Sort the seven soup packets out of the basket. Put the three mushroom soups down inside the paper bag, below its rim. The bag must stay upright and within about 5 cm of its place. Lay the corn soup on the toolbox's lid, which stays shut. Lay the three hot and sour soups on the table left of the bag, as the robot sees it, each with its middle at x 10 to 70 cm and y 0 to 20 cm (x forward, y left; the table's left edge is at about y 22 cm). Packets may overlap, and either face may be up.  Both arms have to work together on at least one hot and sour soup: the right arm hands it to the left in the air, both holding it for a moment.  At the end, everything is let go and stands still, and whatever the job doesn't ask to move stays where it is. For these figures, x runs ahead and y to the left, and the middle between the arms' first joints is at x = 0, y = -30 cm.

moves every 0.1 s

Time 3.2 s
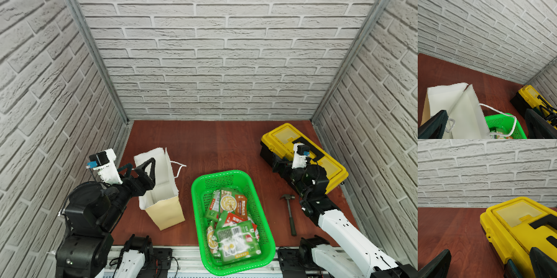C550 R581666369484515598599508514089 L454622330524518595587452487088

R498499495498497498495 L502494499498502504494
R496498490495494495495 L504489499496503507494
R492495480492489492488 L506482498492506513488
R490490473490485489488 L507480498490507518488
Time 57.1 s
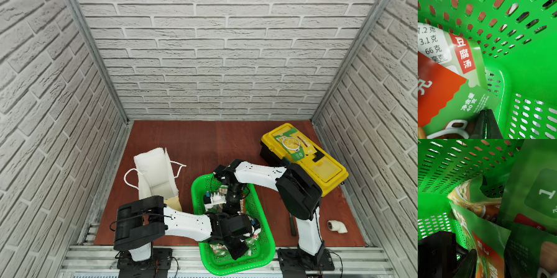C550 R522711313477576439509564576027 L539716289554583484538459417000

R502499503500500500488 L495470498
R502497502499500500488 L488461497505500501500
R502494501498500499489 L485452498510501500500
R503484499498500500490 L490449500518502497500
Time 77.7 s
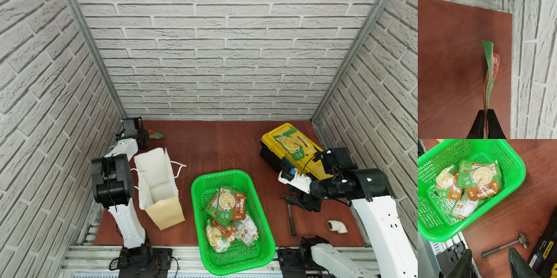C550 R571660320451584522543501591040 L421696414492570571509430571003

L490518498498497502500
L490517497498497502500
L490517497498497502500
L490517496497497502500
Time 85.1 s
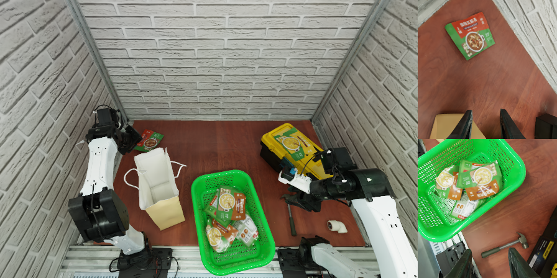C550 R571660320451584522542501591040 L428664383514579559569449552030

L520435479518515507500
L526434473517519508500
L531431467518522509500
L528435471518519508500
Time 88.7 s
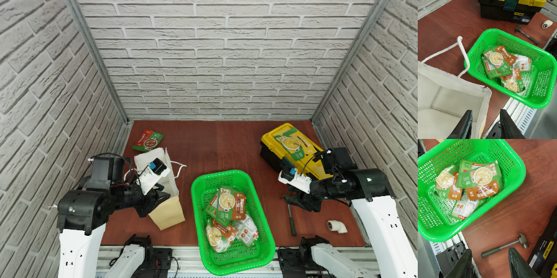C550 R571660320451584522542501591040 L471642315559570540562492422030

L510484472513510494500
L510485472513509494500
L510485472513509494500
L509484474512507494500
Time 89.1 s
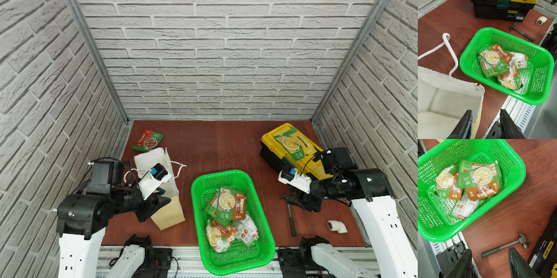C550 R571660320451584522542501591040 L472643312561569538558493419030

L508483477512506494500
L507483480511505494500
L506483481511504494500
L506482481511504494500
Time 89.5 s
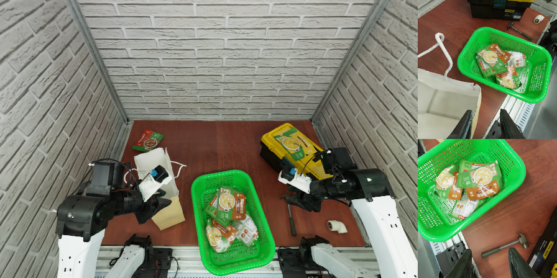C550 R571660320451584522542501591040 L473643312562569537556493417030

L507482482511504494500
L505484484510503494500
L504487489509502496500
L503490493506501497500
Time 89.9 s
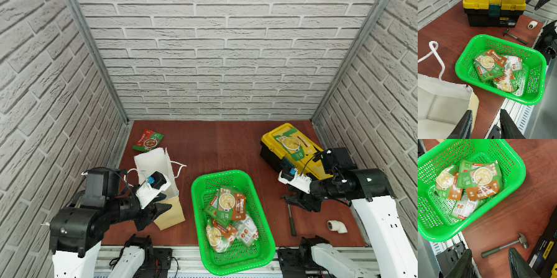C550 R571660320451584522542501591040 L474640308566564539553496416030

L501493498504500499500
L499495502
L499497503
L499499502
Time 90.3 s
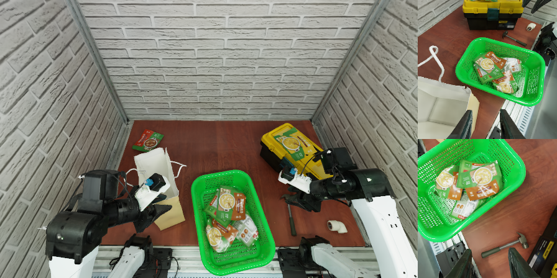C550 R571660320451584522542501591040 L474639306567562540553498415030

hold
hold
hold
L504502500500504502500
L509504500501508504500
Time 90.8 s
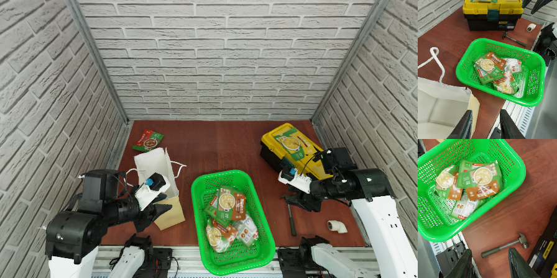C550 R571660320451584522542501591040 L475638306569562539550499413030

L521510500503513507500
L529517505505512510500
L522516512505504509500
L521517521509494508500
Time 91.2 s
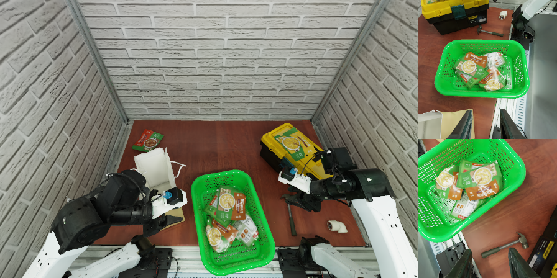C550 R571660320451584522542501591040 L484642301572566522526504403030

L523522525512490509500
L531529518513496511500
L522521520511492508500
L521521524513490507500
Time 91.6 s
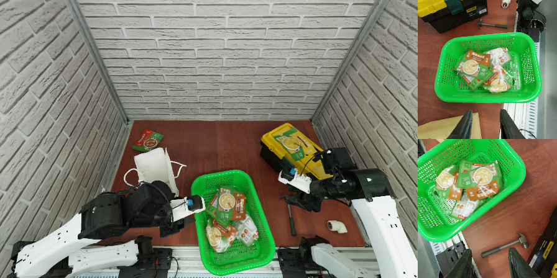C550 R571660320451584522542501591040 L493650302565571525522515403030

L521524520516491507500
L526531515517495509500
L527535516518494510500
L526534519519493509500
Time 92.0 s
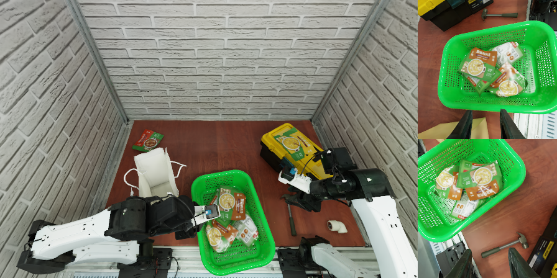C550 R571660320451584522542501591040 L501661304557574534519529406030

L525533518519493507500
L519523516516494504500
L518522516516494503500
L519524515516495503500
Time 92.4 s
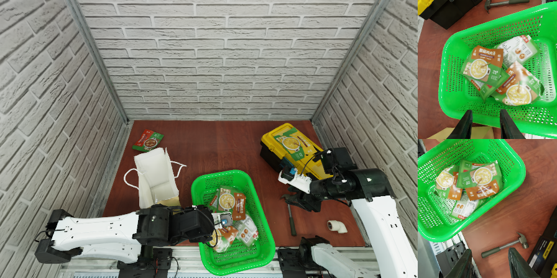C550 R571660320451584522542501591040 L508671306551574544518542411030

L522533513518496506500
L516527512515496506500
L516525512517496505500
L517525513518496504500
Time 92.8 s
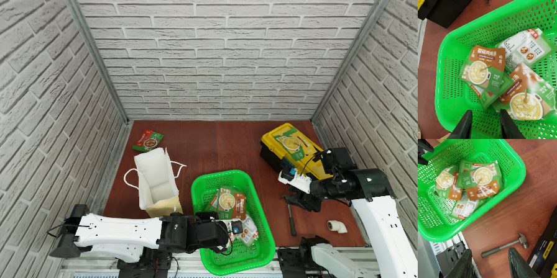C550 R571660320451584522542501591040 L514682307545572553515552416030

L519533512520497507500
L512525511517497506500
L513522511517497505500
L513519511518498503500
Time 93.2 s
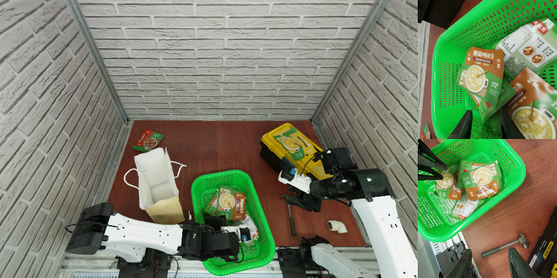C550 R571660320451584522542501591040 L520692309540568562511563423030

L513525510518498505500
L509525509517498506500
L506514508514498504500
L504508507513498502500
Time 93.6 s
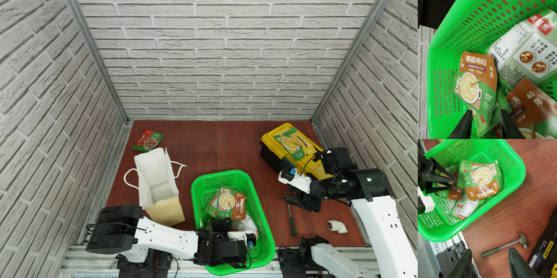C550 R571660320451584522542501591040 L524700310537564568507571429030

L501507507512498502500
L499510506511498504500
L497511506510498505500
L496510505510498505500
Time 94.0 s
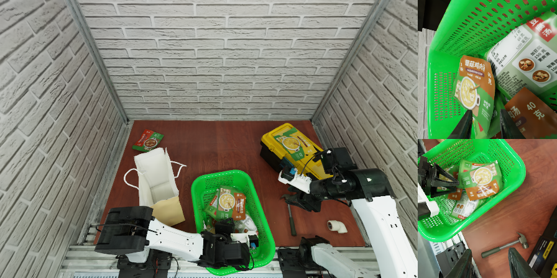C550 R571660320451584522542501591040 L527703310536560571507574434030

L496509505509498504500
L496508505509498504500
L495508505509498504500
L493506505508498504500
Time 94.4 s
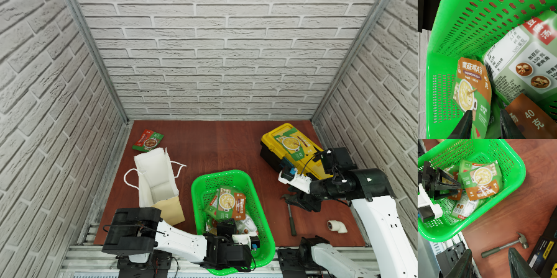C550 R571660320451584522542501591040 L528705311536558573507576436030

L492504504507499504500
L491502504507499504500
L491502504507498504500
L490502504506498504500
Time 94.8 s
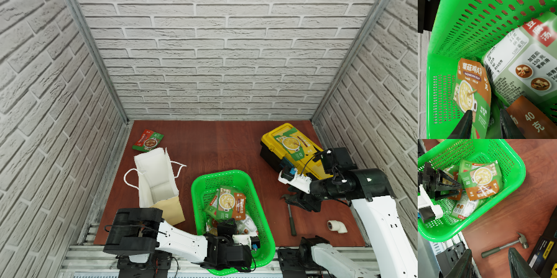C550 R571660320451584522542501591040 L529705311536557574507577437030

L490503503506498504500
L491503503505499504500
L493502502504499503500
L496500502502499502500
